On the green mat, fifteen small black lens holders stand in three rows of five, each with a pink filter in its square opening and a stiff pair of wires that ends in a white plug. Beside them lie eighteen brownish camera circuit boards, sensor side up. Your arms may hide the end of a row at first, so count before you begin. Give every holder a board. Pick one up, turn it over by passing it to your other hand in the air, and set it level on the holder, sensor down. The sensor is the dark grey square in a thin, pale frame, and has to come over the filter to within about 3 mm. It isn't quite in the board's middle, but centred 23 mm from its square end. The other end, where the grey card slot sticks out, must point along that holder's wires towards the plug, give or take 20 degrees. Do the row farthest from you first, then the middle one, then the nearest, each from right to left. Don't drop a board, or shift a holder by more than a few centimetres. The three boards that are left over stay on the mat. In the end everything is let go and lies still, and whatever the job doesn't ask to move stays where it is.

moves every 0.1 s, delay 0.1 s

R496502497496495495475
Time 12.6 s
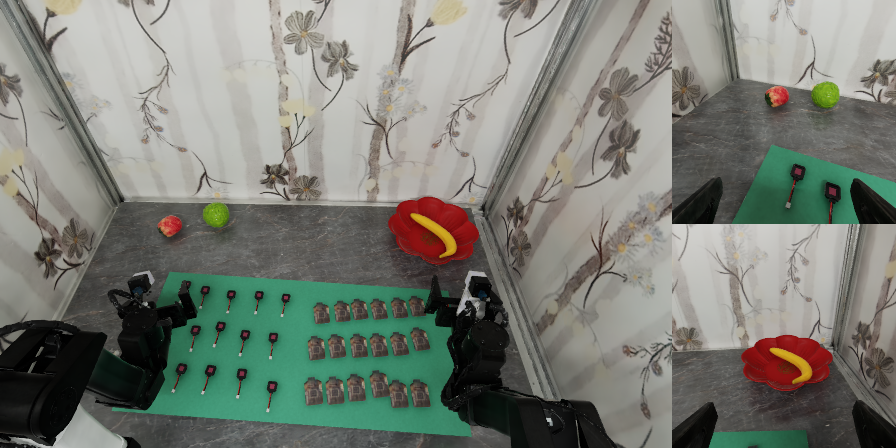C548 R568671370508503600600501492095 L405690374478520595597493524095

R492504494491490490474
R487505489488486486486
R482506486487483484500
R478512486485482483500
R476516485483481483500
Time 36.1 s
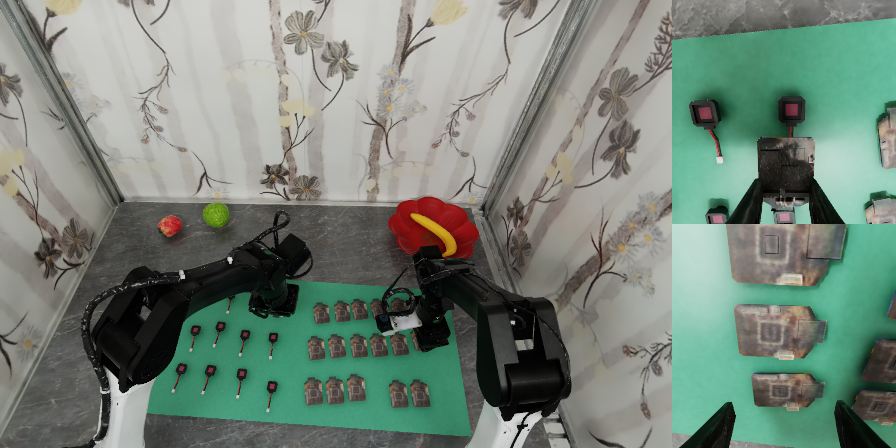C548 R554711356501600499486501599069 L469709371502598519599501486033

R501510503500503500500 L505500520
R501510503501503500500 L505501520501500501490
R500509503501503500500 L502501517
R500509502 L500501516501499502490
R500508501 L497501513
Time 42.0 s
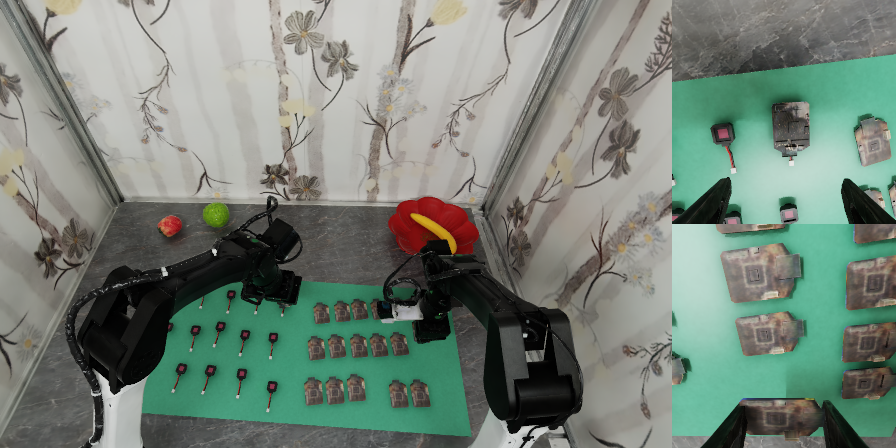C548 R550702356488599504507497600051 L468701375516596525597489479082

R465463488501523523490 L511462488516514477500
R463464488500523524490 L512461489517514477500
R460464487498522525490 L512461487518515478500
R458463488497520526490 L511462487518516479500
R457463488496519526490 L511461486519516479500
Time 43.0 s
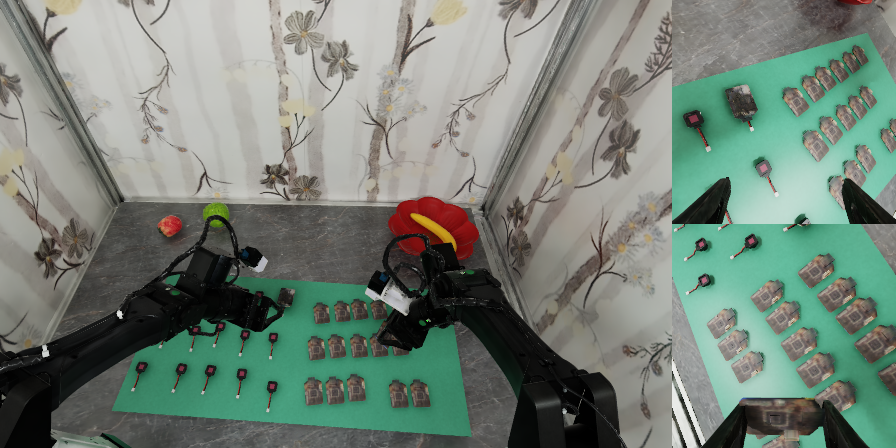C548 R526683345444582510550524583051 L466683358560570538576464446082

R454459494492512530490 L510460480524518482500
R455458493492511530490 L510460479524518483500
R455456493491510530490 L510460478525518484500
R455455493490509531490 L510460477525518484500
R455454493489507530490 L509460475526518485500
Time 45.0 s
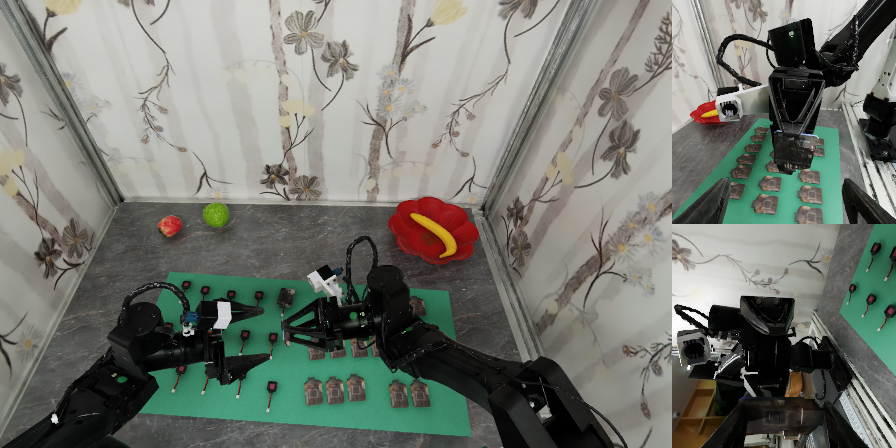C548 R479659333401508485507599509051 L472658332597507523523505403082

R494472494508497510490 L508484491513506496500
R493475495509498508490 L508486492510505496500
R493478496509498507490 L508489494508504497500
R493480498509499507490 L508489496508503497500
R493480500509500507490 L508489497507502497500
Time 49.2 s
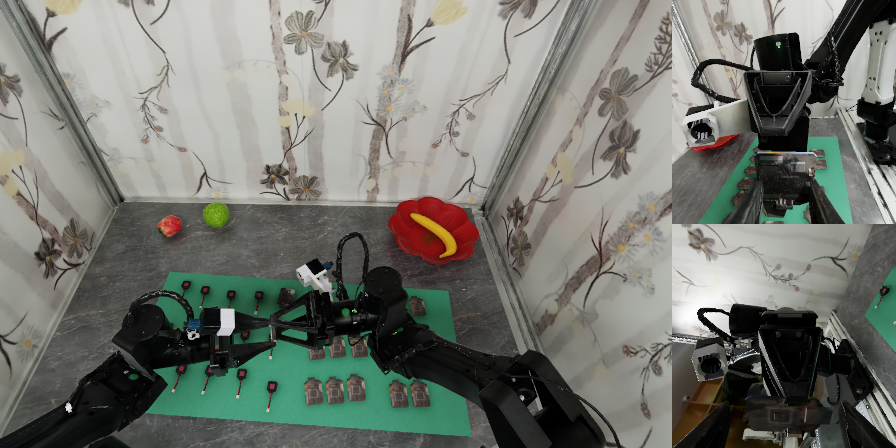C548 R476650331401501483498598518075 L474653330598500518518517403033

R517511504511504491500 L486509501485494505490
R517515506512504489500 L487513504482493506490
R518518511513504488494 L485516510480492507490
R520522514513505486494 L485513512480491507490
R523526517514505484500 L484514517480490507490
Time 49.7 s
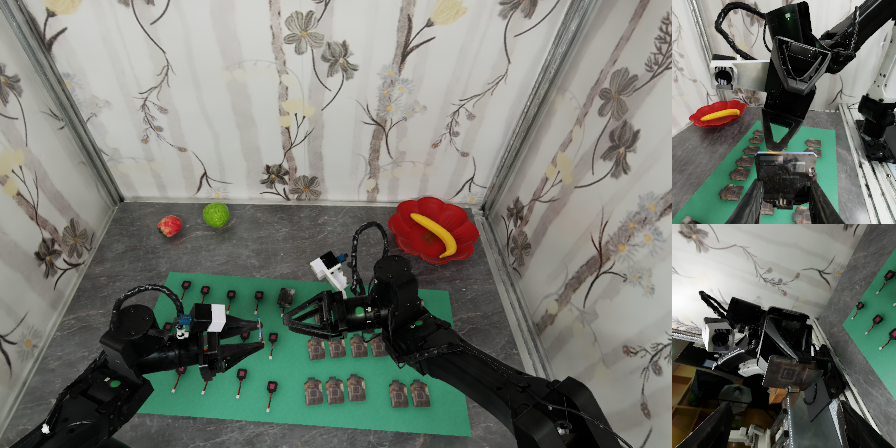C548 R483651334401513490509593536069 L469657331596510525525501403033

R525529517515504483500 L484517519480490508490
R526532519516502481500 L484521522478489509490
R526535519516500479500 L486524525477488509490
R526538520516498478500 L487525525477487510490
R525545521514497476500 L487526526478487511490
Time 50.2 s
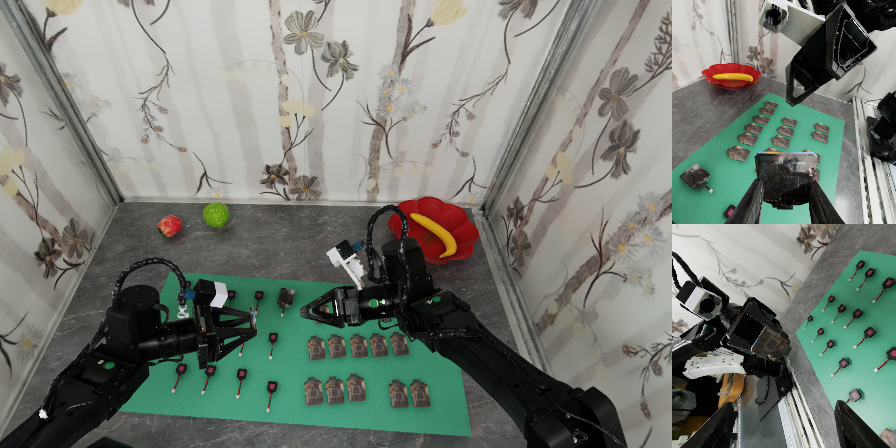C548 R491655343406534502529576558069 L464664339590527533539480410033

R525549519512496475500 L487524526479486511490
R525548519511494475500 L488524527479486511490
R525545519511493475500 L488525526479486512490
R525544519511492475500 L488525526479486513490
R525544518510491475500 L489524526480485513490
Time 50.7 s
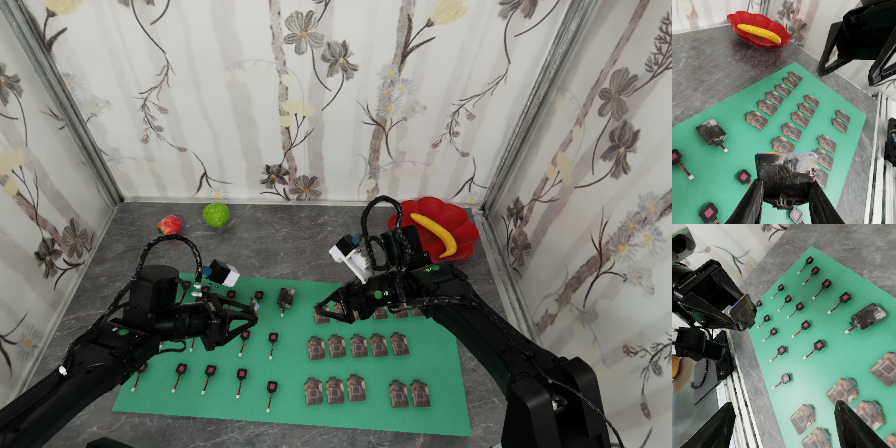C548 R499667352419559507544551574069 L461673350580548536556465425033

R525544518509490475500 L489525525480485514490
R525544519508489475500 L489526523480486514490
R525544519507489475500 L490527522480486515490
R525544518505487475500 L491527521480487516490
R525545517504486476500 L491527520480487516490
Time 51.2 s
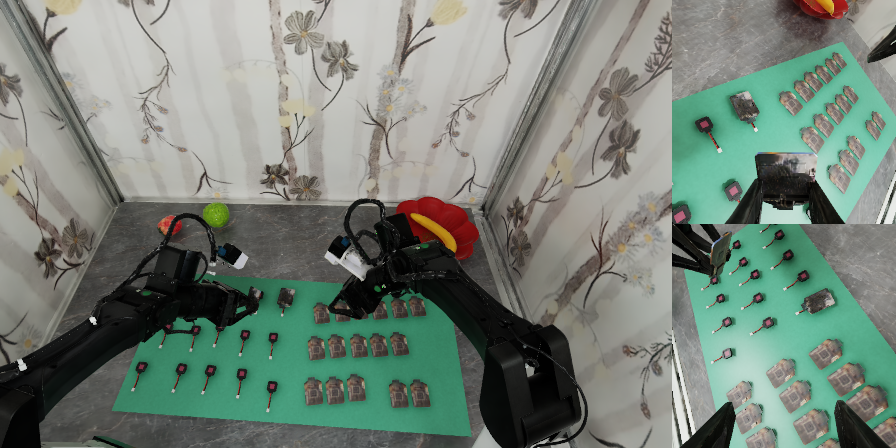C548 R505678362439578510544523587069 L459683361563569535573460445033

R525545516503486476500 L490528519481487517490
R525546515502486476500 L490529517481487518490
R524546514500485476500 L490530515481487518490
R524546514499483476500 L489530514480487519490
R523547511498482476500 L488531512480487520490
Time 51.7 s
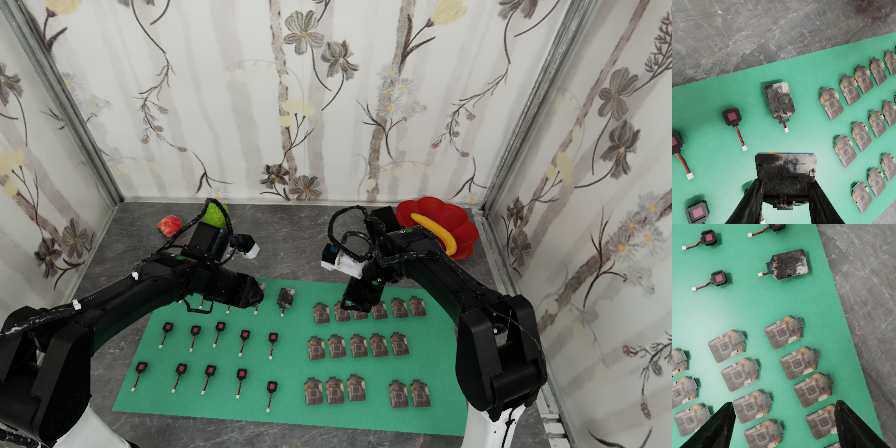C548 R512690372461591510530502595069 L458693371544586527587467464033

R522546507497483477500 L488530509481488520490
R518538500495487482500 L489523501485491516490
R516535497494488484500 L488521496485492515490
R513532495493488485500 L488518494486493515490
R511532495493488486500 L490518497486493515490
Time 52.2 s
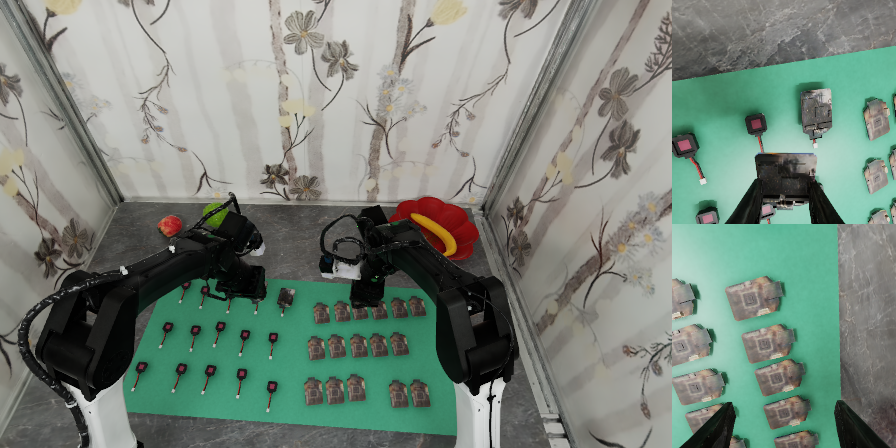C548 R517699378479597510512493599069 L457701377526595518595477478033

R510530491492491489500 L490515493488495512490
R510529489491491489500 L490514490488495513490
R509527488491492489500 L489512488488495513490
R508527489491491488500 L491511491488495514490
R508528487490491488500 L490512489487495514490
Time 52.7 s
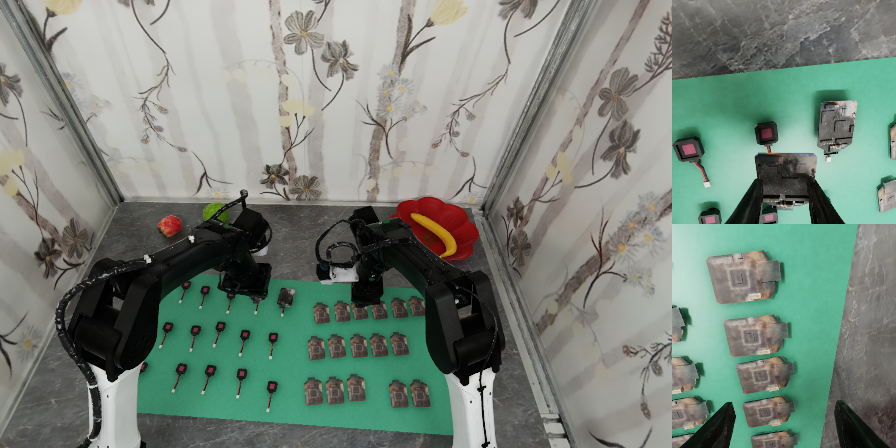C548 R518703380489599509498490600069 L457705380515598511598486485033

R508525486490494490500 L489510487488496512490
R509525485490494490500 L488510485488496512490
R509525484490493489500 L488510484488496513490
R508524485490494490500 L490508486489497511490
R508523484490497492500 L490507485491498509490
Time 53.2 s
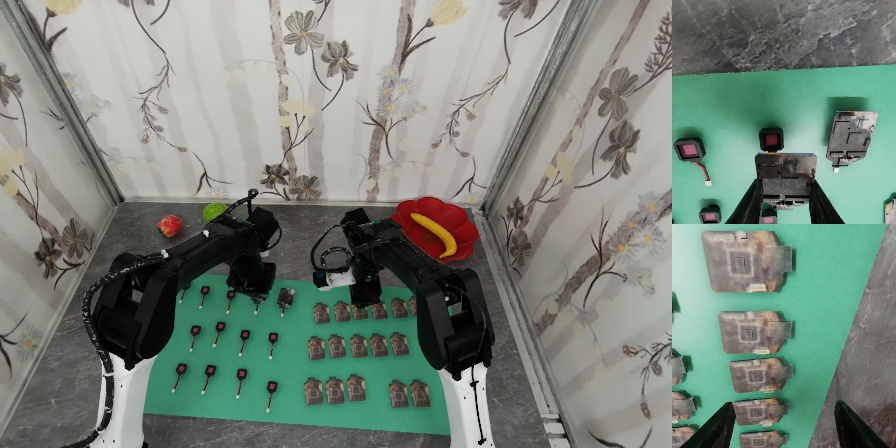C548 R518706381497600509487491599069 L457707380506600505599494490033

R509521483490499494500 L489505484492499508490
R509519484490500495500 L489503486493499507490
R508519483490501496500 L490503486493499506490
R508519483490501496500 L491503487494500506490
R507517485491501497500 L492503489494500505490
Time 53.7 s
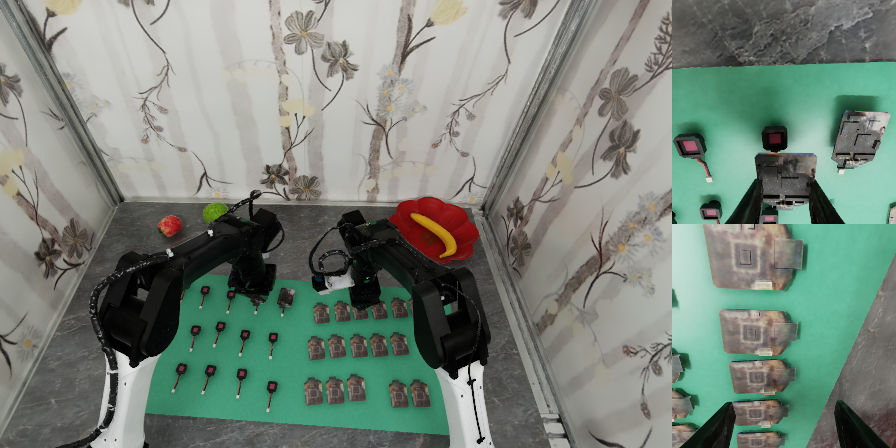C548 R519708380499600506485494599069 L456708379503600502600497492033

R506512488493501498500 L494502491495500504490
R504507492495501499500 L496501494497500502490
R502503495497501500500 L498500496
R501502496
R500502498
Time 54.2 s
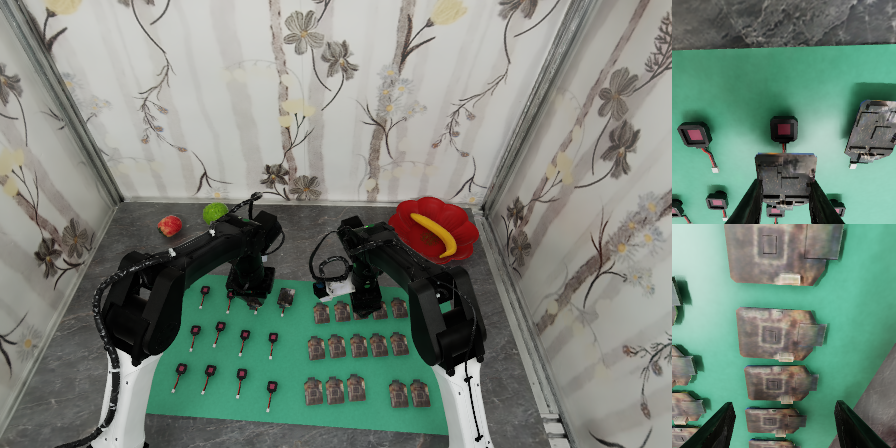C548 R520710377502600500485500599069 L455708377500600498600500492033

R499501499
hold
hold
hold
hold
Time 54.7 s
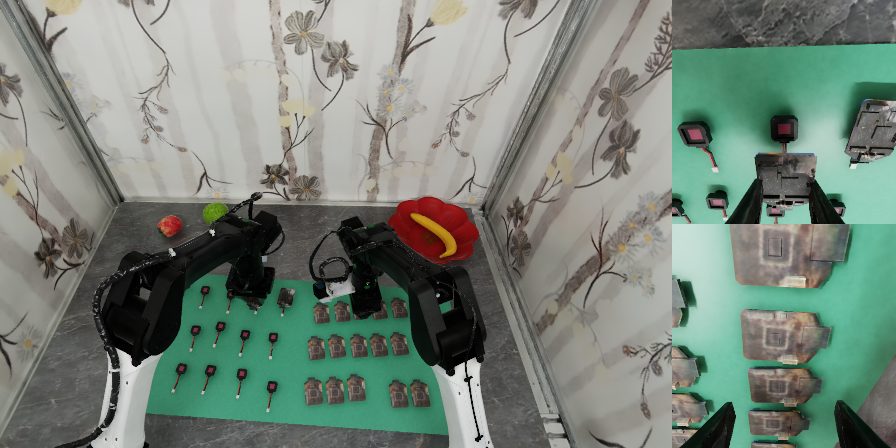C548 R520711377501600499485501599069 L455708377500600498600500492033

R499505500500502500500 L500501506499500500490
R498509500 L500501513
R498509501 L500501514
R498510502 L500504514498500501490
R498508504 L499505510497501501490
R498506504 L498505510497501501490
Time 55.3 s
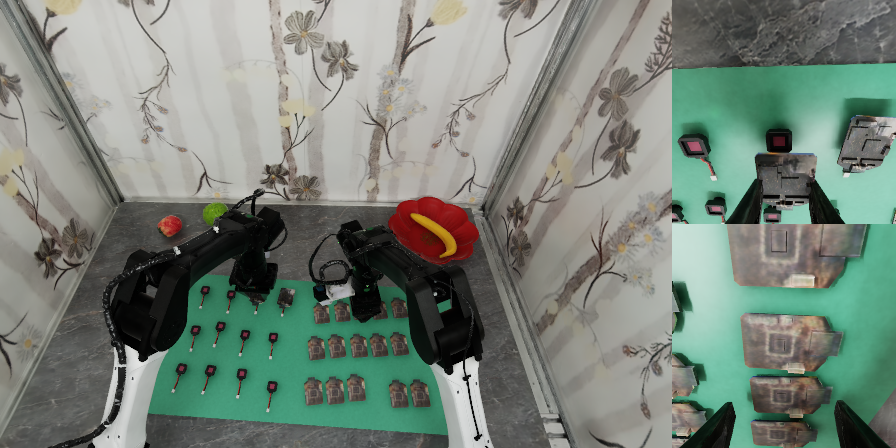C548 R520714376502600497487503599069 L456709381499600498600500492033

R498506505 L497506506
R498506505 L496508503
R498505505 L495507502
R498505504 L496508503
R498504504 L495510503
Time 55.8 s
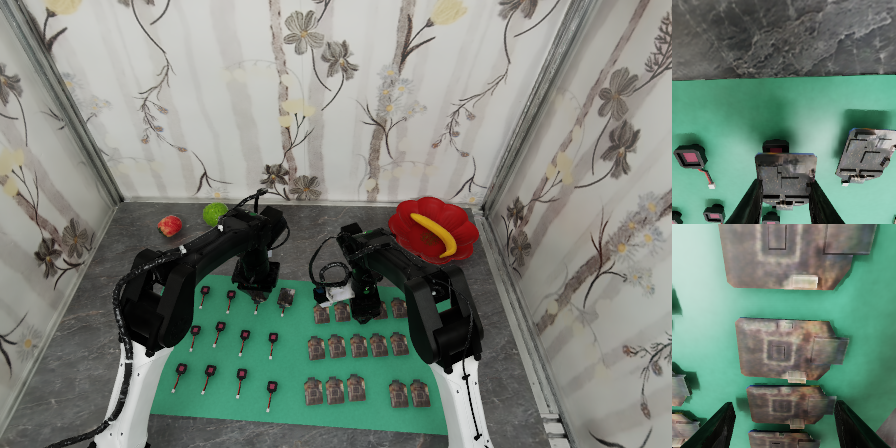C548 R520715376502600498487503599069 L457710381499600497600501491033

R498503504 L496511503
R498502504 L496512502
R498502504 L495511502
R498501504 L495510502
R498501504 L496509502
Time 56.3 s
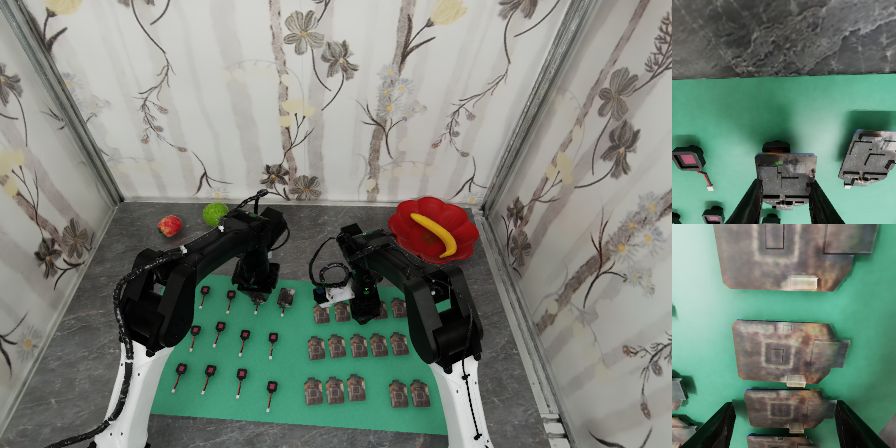C548 R520716376502600498487502599069 L456711381499600496600501491033

R499501503 L496508502
R499501502 L496508502
L496507502
L497505501
hold
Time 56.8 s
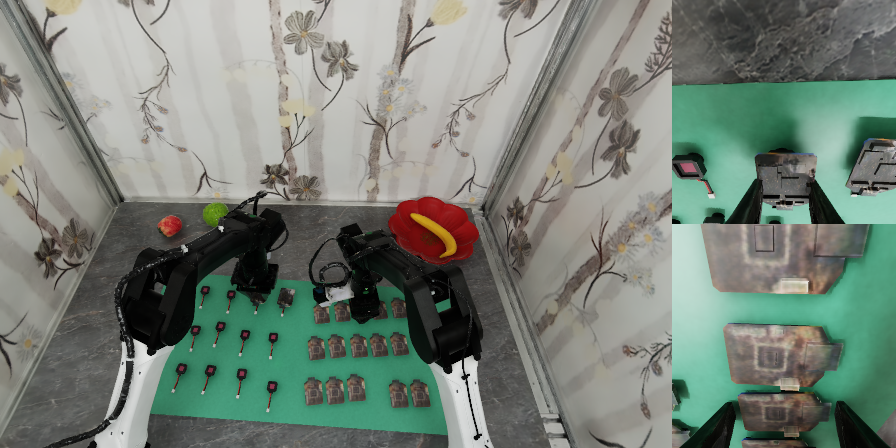C548 R519716377501600499488501599069 L455713382498600495600501491033

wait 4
L500499501
L499499502
L500499503
L500499503
L500499503
L501497504
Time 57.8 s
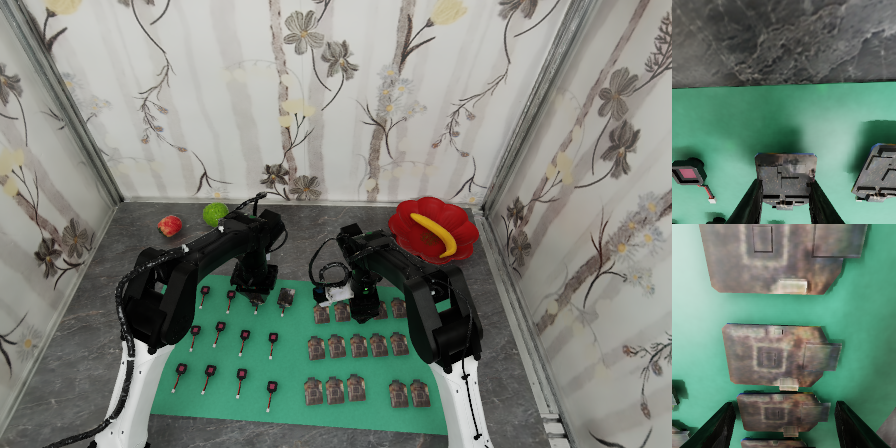C548 R519716377501600499488501599069 L455714382498600495600501491033

L501497504
L501497504
L501497503
L501498502
hold
hold
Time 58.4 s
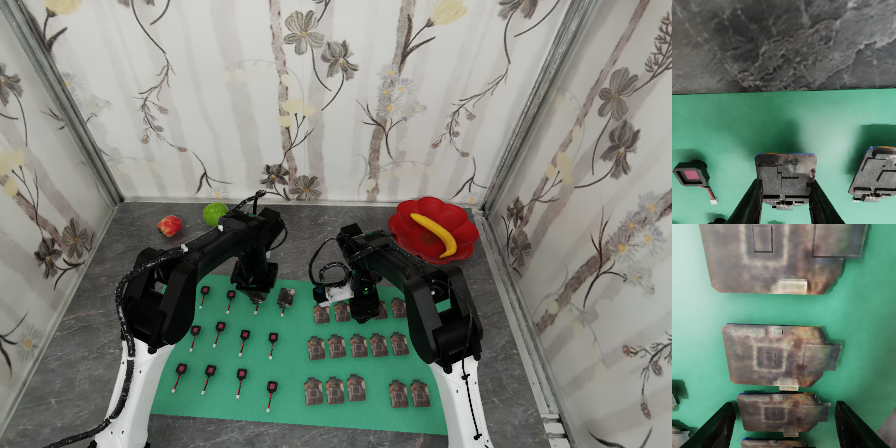C548 R519716377501600499488501599069 L455713383499600496600501491033

hold
hold
hold
L499500499
L499500498
L499500498
L499500498
L499500498
L499500498
L499500498
L499500498
L499500498
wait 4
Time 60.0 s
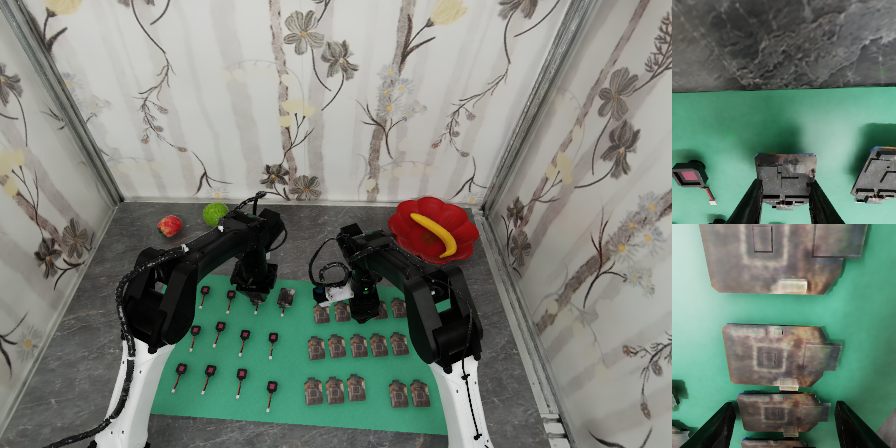C548 R519716377501600499488501599069 L455713382498600495600501491033

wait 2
R500500500500501499473 L500498501501500500521
R500500500500501499473 L500498501501500500521
R500500500500501500486 L500498501501500500515
R500500501500500500492 L500498501
R501500501500500500492 L500498501
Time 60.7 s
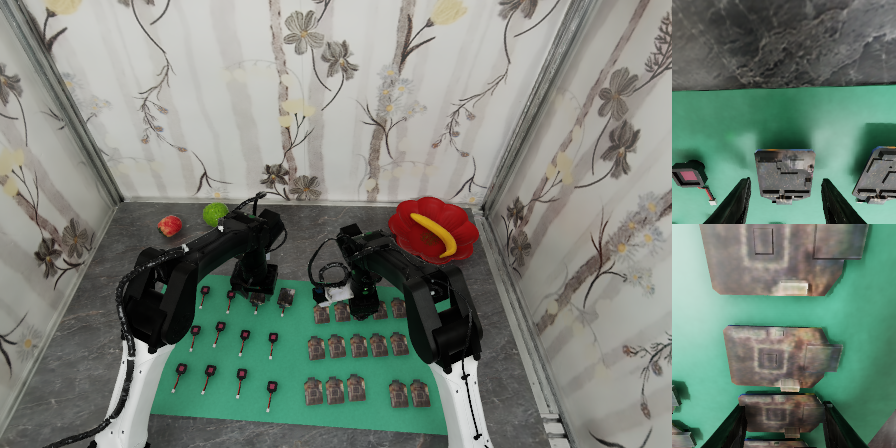C548 R519716377501600499488501599051 L455714382498600495600501491052

R501500501500500500492 L500498502
L501497503
L501496503
R500493501 L501490503
R501486501 L501483503
R500474502 L501472503
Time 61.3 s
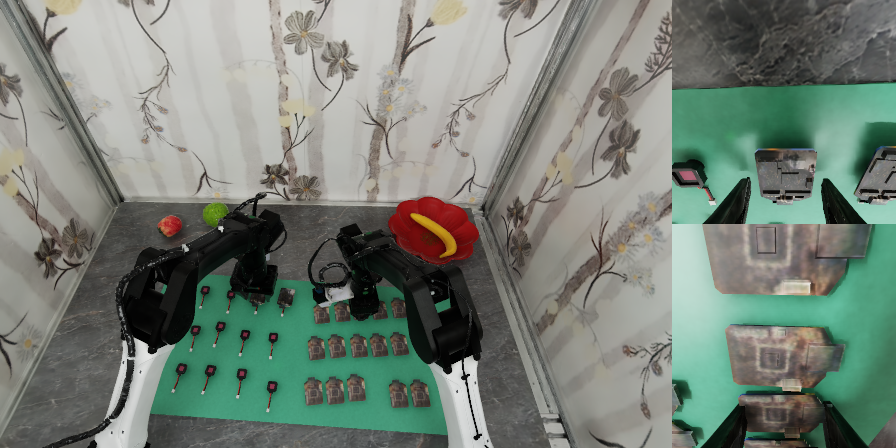C548 R520716376502600498488502599051 L455713382498600495600501491052

R500465503 L501462502
R498464501502506506490 L501463500505502494500
R498467498502513511490 L500469496508505489500
R494465492502518515490 L501473490511507484530
R492458490503521519490 L506476492514508481530
